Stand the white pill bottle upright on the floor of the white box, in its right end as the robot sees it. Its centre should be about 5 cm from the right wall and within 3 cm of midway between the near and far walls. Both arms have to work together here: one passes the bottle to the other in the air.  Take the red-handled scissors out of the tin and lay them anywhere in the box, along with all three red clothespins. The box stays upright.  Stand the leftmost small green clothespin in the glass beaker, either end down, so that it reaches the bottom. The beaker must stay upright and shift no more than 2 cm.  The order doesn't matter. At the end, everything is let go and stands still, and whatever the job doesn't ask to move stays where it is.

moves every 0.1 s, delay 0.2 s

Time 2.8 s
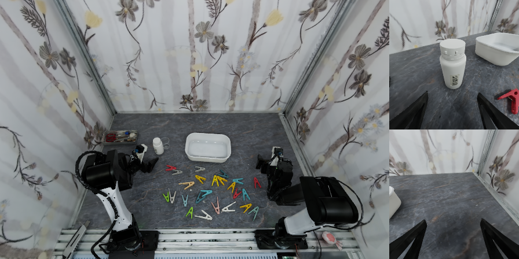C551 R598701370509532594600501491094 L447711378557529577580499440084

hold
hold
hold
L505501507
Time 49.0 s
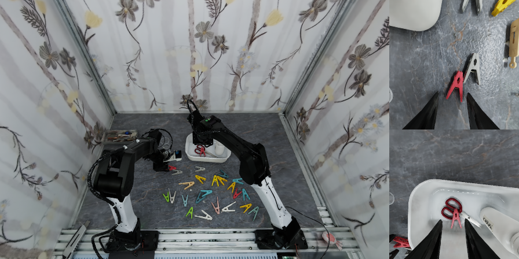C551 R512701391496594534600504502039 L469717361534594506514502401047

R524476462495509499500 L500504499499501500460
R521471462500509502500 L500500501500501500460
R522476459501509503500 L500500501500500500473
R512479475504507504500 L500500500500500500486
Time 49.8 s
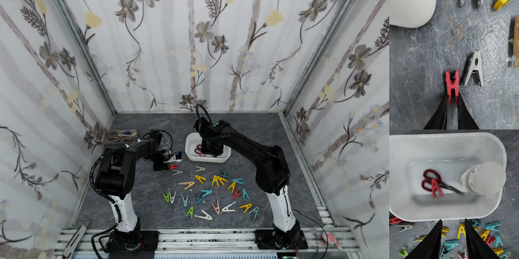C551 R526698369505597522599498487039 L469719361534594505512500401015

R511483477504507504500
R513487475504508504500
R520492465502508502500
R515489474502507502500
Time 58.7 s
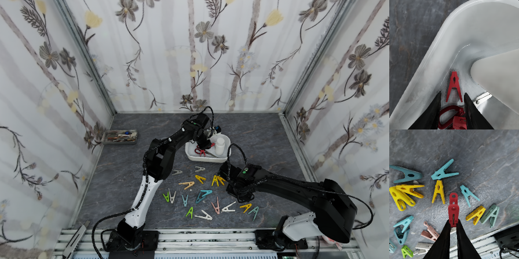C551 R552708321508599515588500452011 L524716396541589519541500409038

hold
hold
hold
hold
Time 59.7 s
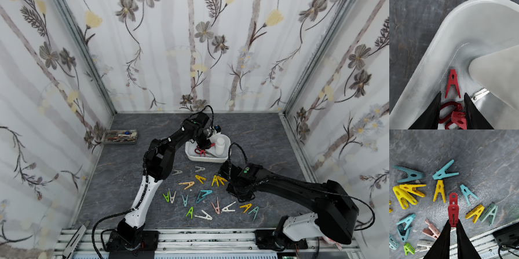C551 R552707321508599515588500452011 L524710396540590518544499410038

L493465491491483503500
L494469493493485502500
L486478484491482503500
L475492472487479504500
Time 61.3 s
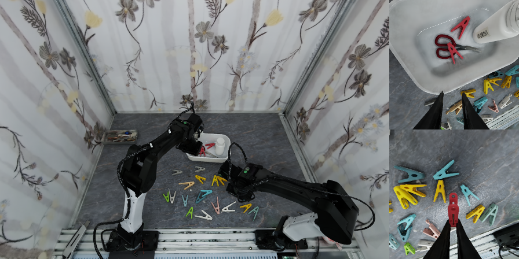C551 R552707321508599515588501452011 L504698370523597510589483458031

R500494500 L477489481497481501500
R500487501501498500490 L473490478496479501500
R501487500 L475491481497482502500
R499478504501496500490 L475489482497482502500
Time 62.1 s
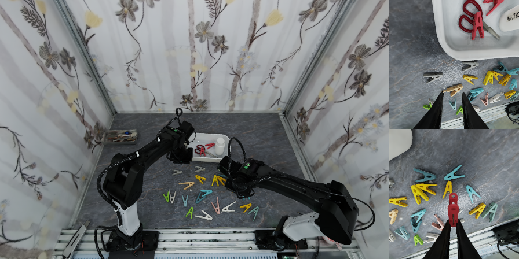C551 R548698325504598518589505455011 L492697355518598506598482492031

R485494526499491497490 L473493476495481503500
R481498530500490499490 L472494475494481503500
R478499532501490500490 L472495474494481503500
R478501533502490501490 L472495474494481503500
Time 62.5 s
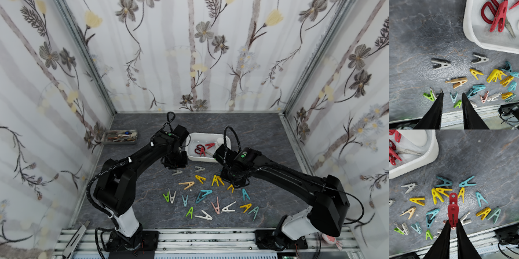C551 R543692333502598520592506461011 L486697348516599503598483510031

R475501534502490501490 L473495473493481503500
R474501536503490502490 L473495472493481503500
R473501536503490502490 L474495472493482503500
R473501536503490502490 L473496471492482503500
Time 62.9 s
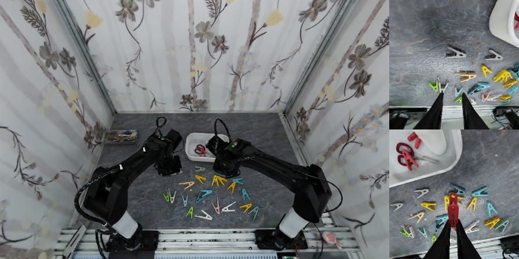C551 R535693344500598521595507469011 L479697341514599499595487528031

R473501537502489502490 L473496471492481503500
R473501537502490502490 L473497470492481503500
R474502536502490502490 L478504473492482503500
R475502534502490502490 L482512477491482503500
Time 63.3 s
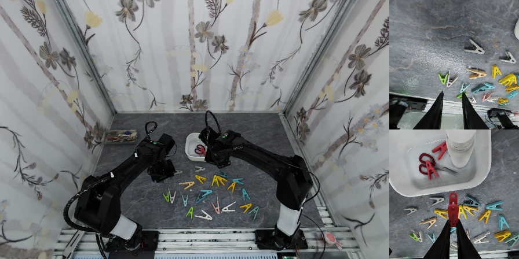C551 R525693358495597524597510478011 L471697332513599495588491547031

R476503533502490502490 L486518482491482502500
R476503533502490501490 L490519488494486502500
R476504534501490501490 L495519495497489501500
R476504533501490500490 L498519500498492501500
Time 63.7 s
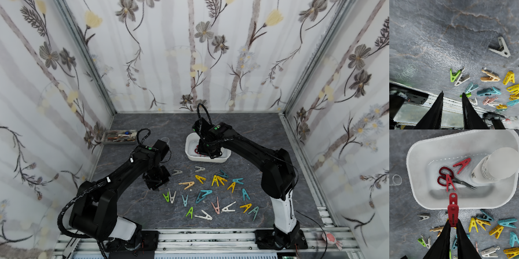C551 R517693368491596527598514485011 L466702326512599489580497560031

R478510531500490500490 L499513502499495501500
R480516529500489500490 L498507502499496501500
R483519525500490499490 L497501501
R490530516500490499490 L497500499
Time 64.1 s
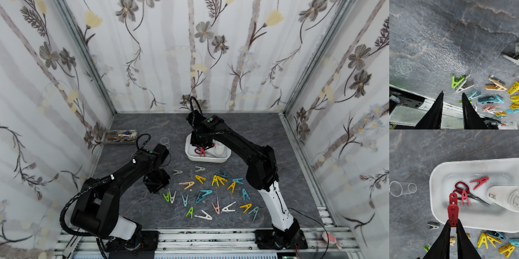C551 R507693381486594530598517494011 L466707326512599488576499565031

R496536507500491500490 L496500497
R499537502500491500490 L496500497
R496526505502492503490 L496500497
R492505510506494505490 L497500497
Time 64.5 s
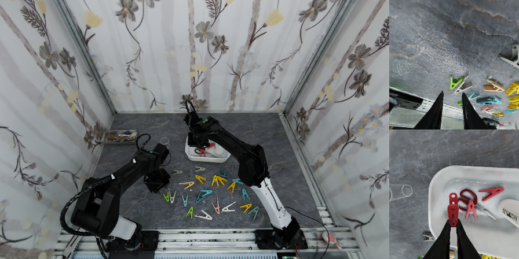C551 R505707384487596525599513502011 L466707326512599489575498566031

R492502510506496505490 L498500496
R495502507505497504490 L498499497
R496503505503498504490 L499500497
R498502504503498503490 L499500498
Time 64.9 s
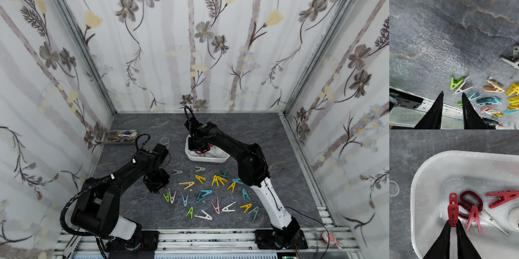C551 R504712385484595526599514506011 L466707326512599489575499567031

R497499505503498504490
R498501504503499503490
R498501504502499503490
R499500504502499503490
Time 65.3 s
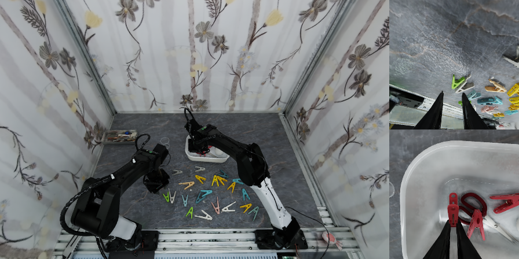C551 R504715385483595527599515507011 L466707326512599488574499567031

R499497503502499502519
R500498502502499502519
R500496502502499502515
R500496502
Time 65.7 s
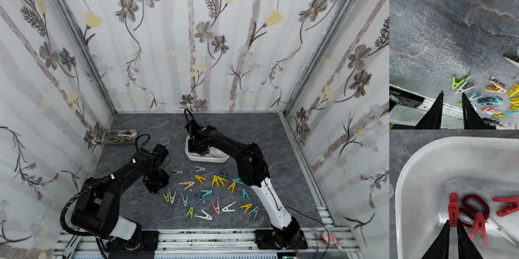C551 R503716386482595527598516507021 L465707325512599487574500567031

R500494502
R500493502
R500493502
R500493502
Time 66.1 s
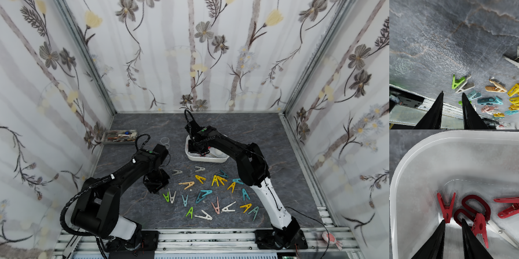C551 R503717386482594527598517507029 L465707325512599487574500567031

R499494501
R499495500
R499498500
R500500499
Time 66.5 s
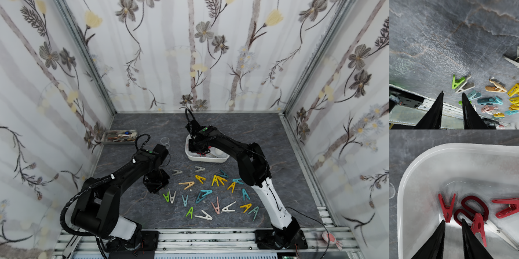C551 R503716386481594529598518508029 L465707325512599487574500567031

hold
hold
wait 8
L501507500500501499489
L501514500500501499489
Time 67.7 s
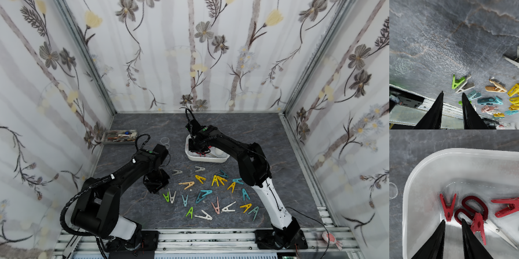C551 R503715387480594529598518508029 L465707325512599487574500567031

L502523500500501500494
L503528503
L503525505
L504520507
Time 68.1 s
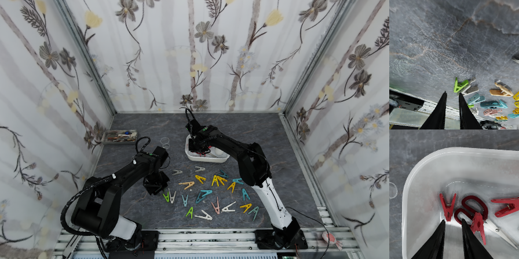C551 R503715386481594529598518508029 L465712324511598486574501567020

L504514508503500499500
L504513506
R500494500 L503512504
R500486500 L503510503
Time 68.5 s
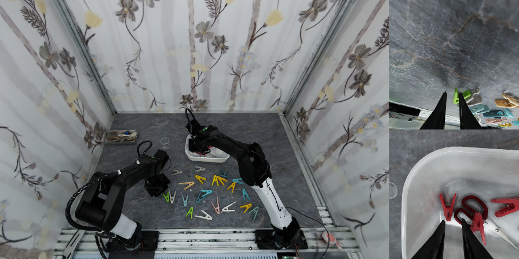C551 R503715386481594529598518508029 L465717324512598487575500567020

R499471500 L502507503
R498456502 L502505503
R498452503 L502504502
R503452499 L502504501
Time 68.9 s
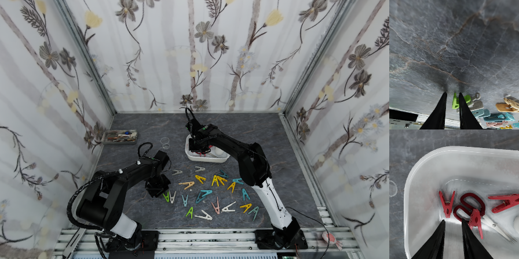C551 R503710386481594528598517508029 L465719325512598488575499567020

R508454495 L501504501
R511455493 L501503501
R522460490499502499500 L501501501500500500480
R532467487498504498500 L501501501500500500480
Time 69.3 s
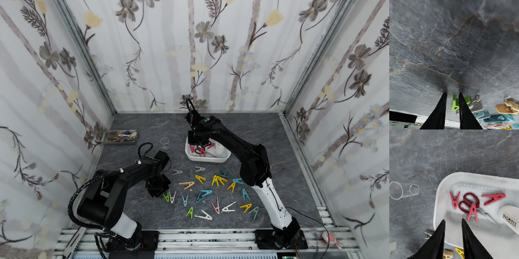C551 R503697387480593530598519508029 L466720325512598488575499567020

R538473486498506498500 L501501501500500500494
R540480487499507499500
R541489487500508500500
R540495488501509500500
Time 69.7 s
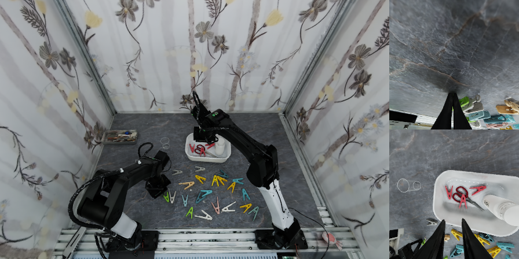C551 R512687382482594528598517505029 L465720325512598487574499567003

R538494492503510502500
R537493495504510502500
R537493496504510502500
R538493496504510502500 L501499501
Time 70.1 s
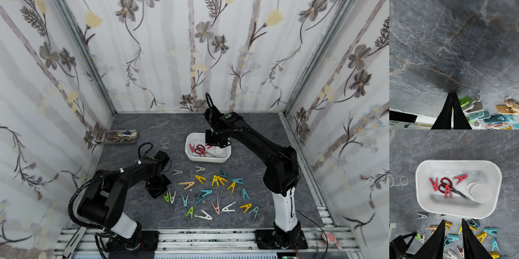C551 R526686375486595526599515498029 L465720325512598487574499567003

R539495494504510501500 L501498501
R539496493504510501500 L501497501
R539495493504510501500 L501494501
R540495494504511500500 L501490501
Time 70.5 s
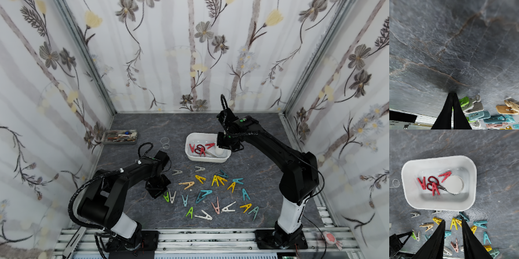C551 R539684370487595528598516489029 L465720325512598487574499567003

R540496494503510500500 L501487501
R539499493503510500500 L501481501
R536501493502509500500 L500478500
R531502494502508499500 L500477500
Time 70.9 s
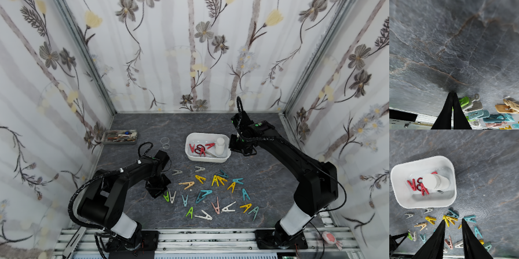C551 R552683365489595531596517480029 L466719325512598487574500567003

R525502497502506499500 L500478499
R517502500502504499500 L500482498
R512506502502502499500 L499481498
R508509504 L500480498
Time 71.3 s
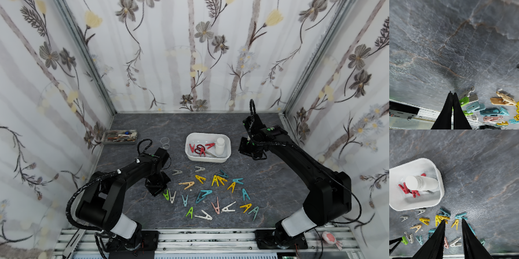C551 R563683361492595531594517472029 L466715326512598487574500567003

R506512504 L500478499
R505510505 L500479499
R504508506 L500480498
R504506506 L500481498
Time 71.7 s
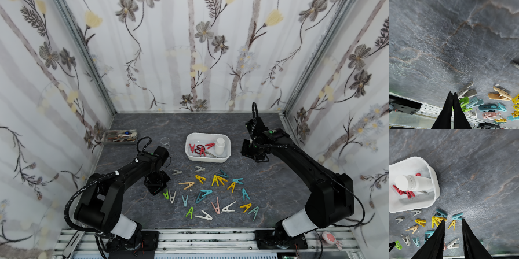C551 R565687361493595531594516471029 L466711326512598487574500567003

R504507505 L500481498
R504506505 L500482498
R502503505 L500485498
R501500506 L500488498
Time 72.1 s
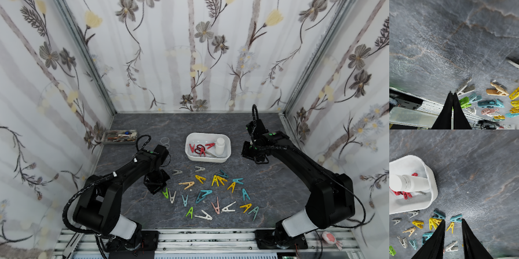C551 R566689360493595531594516471029 L465709326511598487574501567003

R501500506 L500489499
R501500505 L500489500
R501500505 L500491500
R501500503 L500495499
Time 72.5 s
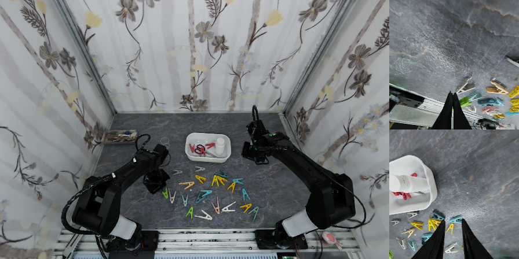C551 R566690361493594532594517471029 L465707326511598487574500567003

R501501502
hold
hold
hold
